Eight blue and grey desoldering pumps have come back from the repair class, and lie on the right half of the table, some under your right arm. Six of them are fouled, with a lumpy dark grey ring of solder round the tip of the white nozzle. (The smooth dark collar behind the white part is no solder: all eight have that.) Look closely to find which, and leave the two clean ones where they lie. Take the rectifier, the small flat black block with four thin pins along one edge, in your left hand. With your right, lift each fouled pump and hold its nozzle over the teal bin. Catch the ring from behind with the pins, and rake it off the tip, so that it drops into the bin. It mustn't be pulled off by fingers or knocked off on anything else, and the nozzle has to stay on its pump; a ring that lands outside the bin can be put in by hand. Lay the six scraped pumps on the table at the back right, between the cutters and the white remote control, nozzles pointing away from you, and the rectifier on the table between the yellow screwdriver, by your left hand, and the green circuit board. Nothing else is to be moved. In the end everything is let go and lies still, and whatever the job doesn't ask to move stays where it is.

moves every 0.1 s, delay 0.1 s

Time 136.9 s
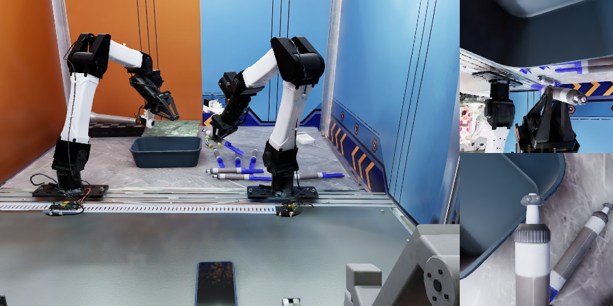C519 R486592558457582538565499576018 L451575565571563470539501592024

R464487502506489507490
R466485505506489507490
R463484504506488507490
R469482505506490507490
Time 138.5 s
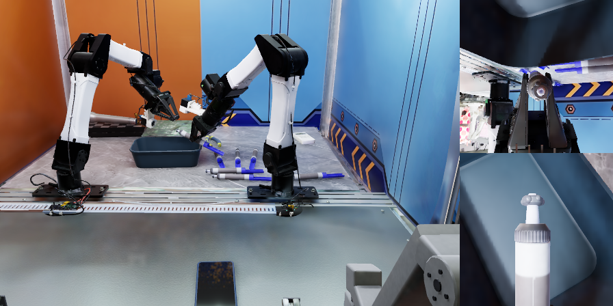C519 R467592559443577528544500590018 L451575565571563470539501592024

R488485503504498504490
R489485503504498504490
R490486503503498504490
R493489503502499503490
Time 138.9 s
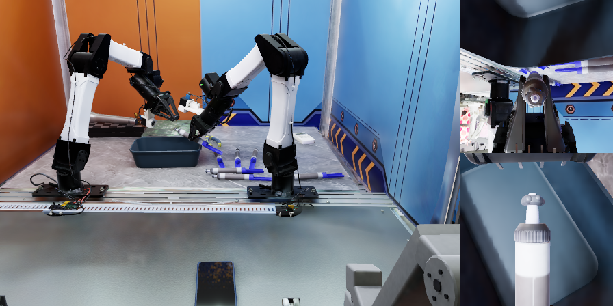C519 R466591559441576528542499591018 L451575565571563470539501592024

R496493502
R498497500
hold
hold
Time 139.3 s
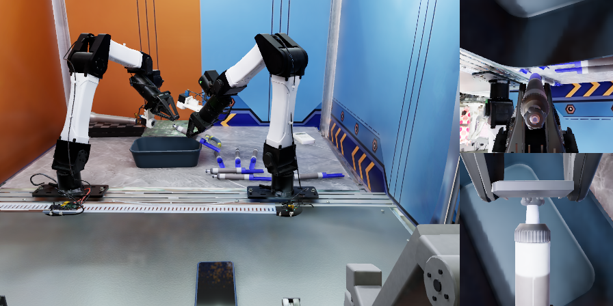C519 R464589560439574529542499591018 L451575565571563470539501592024

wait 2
L502503498
L504506497
L505507496
L504503497
L503499500
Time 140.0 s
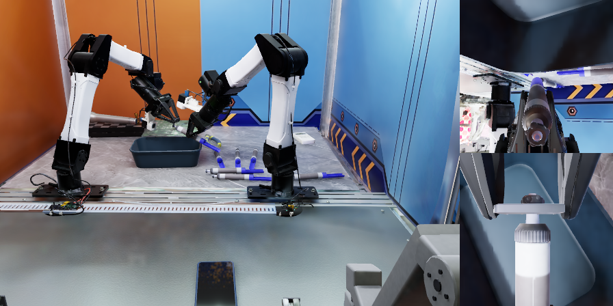C519 R464589560439574529542499591018 L452577564571563469539501592024

L500500501
L499502501
L498504501
L497505501
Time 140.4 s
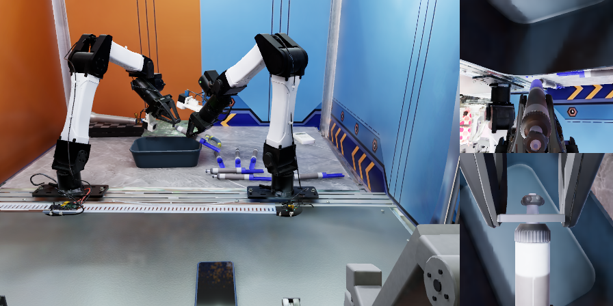C519 R464589560439574529542499591018 L452578564571563469539501592024

L498504501
L498504501
L498503501
L498502501
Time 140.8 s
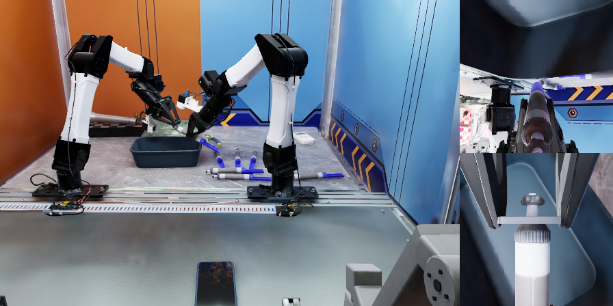C519 R464589560440574528542499591018 L452579563571563469539501592024

L498502501
L498501502
L498501501
L498501501
L498501501
R500498501 L498501502
R500498501 L498501502
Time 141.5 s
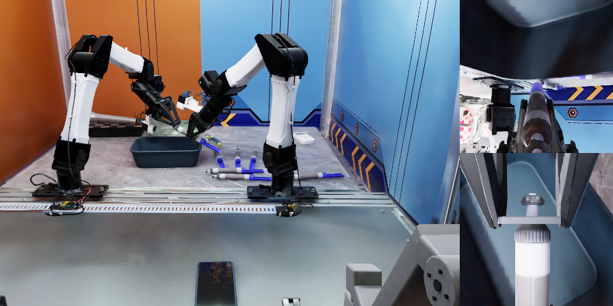C519 R464589560440575528542499591018 L452579563571563469539501592024

R500498501 L498501502
R500498501 L498501501
L498501501
L498501501
L499501501
hold
L499501501
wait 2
L499502501
L499503502
L496502503
L492501505
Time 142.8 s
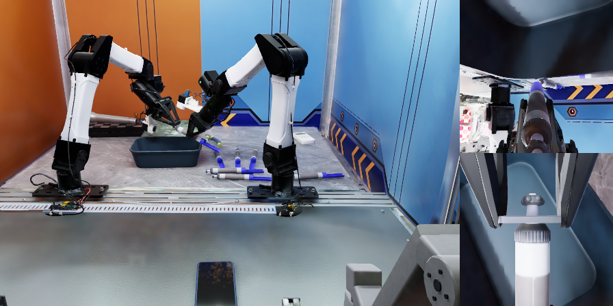C519 R464589560440574528542499591018 L452579564571563469539501592024

L490500505
L491499504
R501502499 L489499505
R501503499 L488499506
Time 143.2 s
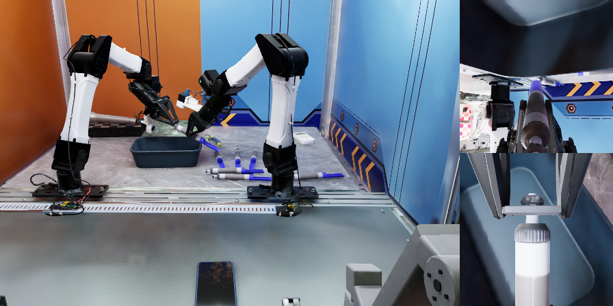C519 R464588560438573529541499591018 L450579564573561469539500592024

R502504498 L488500506500500503490
R503505497 L487500507500500504490
R504506496 L486501508500500504490
R504507496498500498490 L487499508501500503490
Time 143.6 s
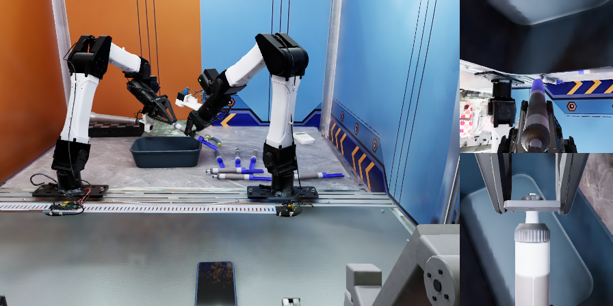C519 R463587561437572530541498591018 L449578565573560468540501592024

R505508496497500497490 L487500507501499503490
R506509495497500497490 L488502507501499504490
R507510495497501496490 L489503507502499504490
R508511495497501496490 L490503507502499504490
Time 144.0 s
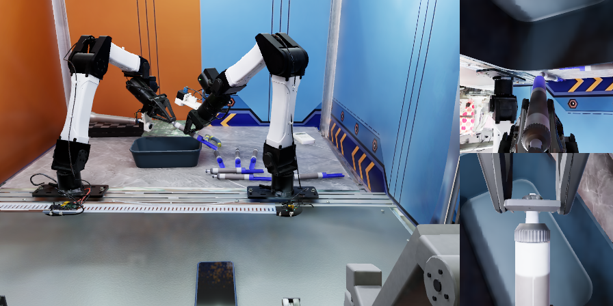C519 R462586561436571530540498591018 L448577565574559467540501592024

R508511495496501496490 L490504507502499504490
R508511495496501496490 L490504507502499505490
R508511495496501496490 L490504507502499505490
R508511495496501496490 L490504507502498505490
R508511495496501496490 L488503508502498505490
R508511495497501496490 L486502509502499504490
R508511495496501496490 L484501510502499504490
R508511495496501496490 L482501511502499505490
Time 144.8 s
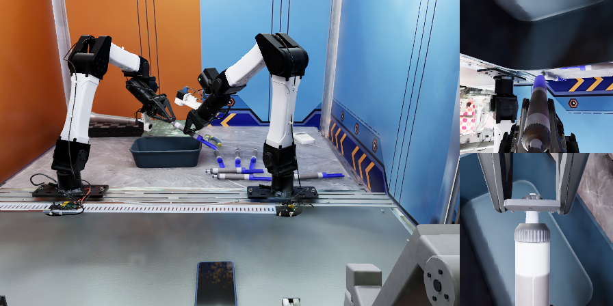C519 R462586561436570530540497592018 L448577565574559467540501591024

R509513494496501495490 L483503510502498505490
R510514493495501495490 L484504510502498506490
R511515493495501494490 L485506510502498506490
R512515493495501494490 L486506510502498506490
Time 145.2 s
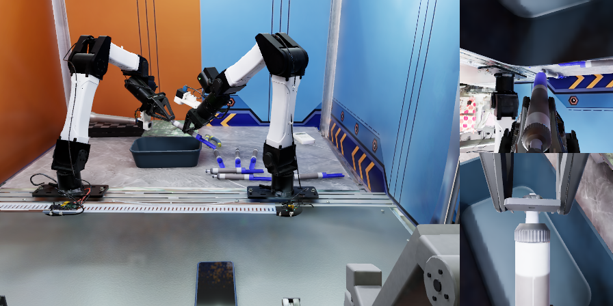C519 R461585561435569531540497592018 L447575565574558466541501591024

R512515493495502494490 L486506510502498506490
R512515493495502494490 L486506510502498506490
R512515493495502494490 L486506510502498506490
R512516493495502494490 L486506510502498506490
R512515493495502494490 L484505511502498506490
R512515493495502494490 L482504512503498506490
R512515494495502494490 L480504513503498506490
R513516493495502494490 L478504514503498506490
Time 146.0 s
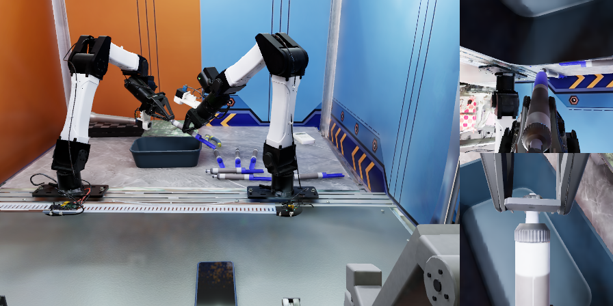C519 R460584561434569531540497592018 L447575565574558466541501591024

R514517493494502493490 L479505514503498506490
R515519492493502493490 L480506513503498507490
R515520491493502492490 L481508512503498507490
R516521491493502492490 L482508512503498507490
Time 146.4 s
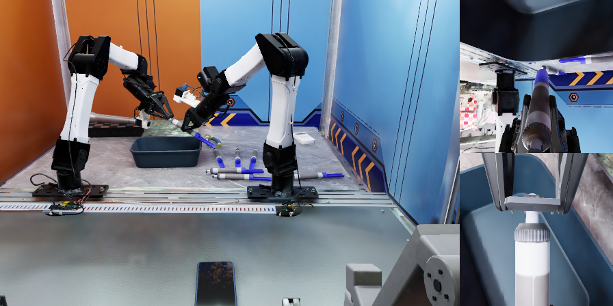C519 R460583562433567532540496592018 L446574566575557466541501591024

R516520491493502492490 L482509512503498507490
R516520491493502492490 L482508512503498507490
R516520491493502492490 L482508513503498507490
R516521491493502492490 L482508513503498507490
R516521491493502492490 L482508512503498507490
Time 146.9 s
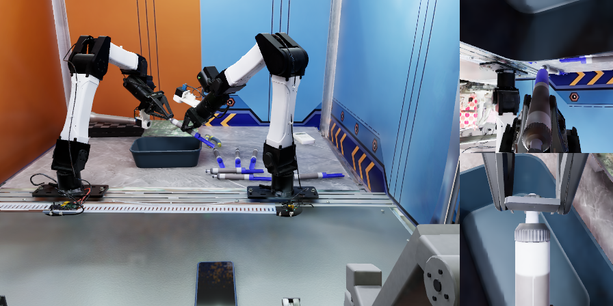C519 R460583562433567532539496592018 L446574566575557465541501591024

R516520491493502492490 L482508512503497507490
R516520491493502492490 L482509513503497507490
R516521491493502492490 L480508514503497507490
R516520491493502492490 L478507515504498507490
R516521491493502492490 L476506515504498507490
R517521491492502492490 L474506516504498508490
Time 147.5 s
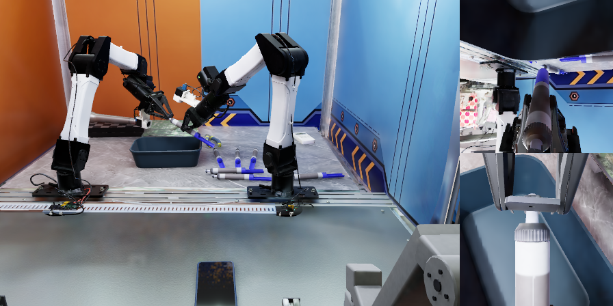C519 R459583562433567532539496592018 L446574566575556465541501591024

R517522490492502491490 L475507515504497508490
R518523490492502491490 L476508515503497508490
R518525489492503491490 L477510514503497509490
R519525489491503491490 L478510514504498509490
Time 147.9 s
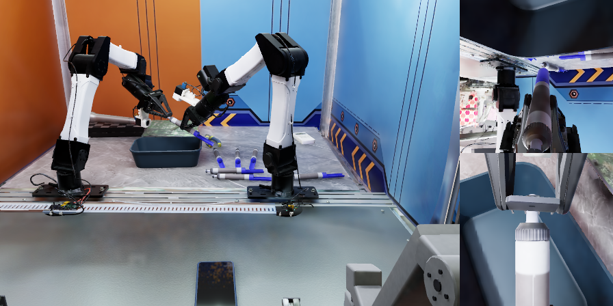C519 R459582563432566532539495592018 L445573566575556465541501591024

R519525489491503490490 L478510514504498509490
R520526489491503490490 L478510514504498509490
R519526489491503490490 L478510514504498509490
R519525490492503490490 L478511514504498509490
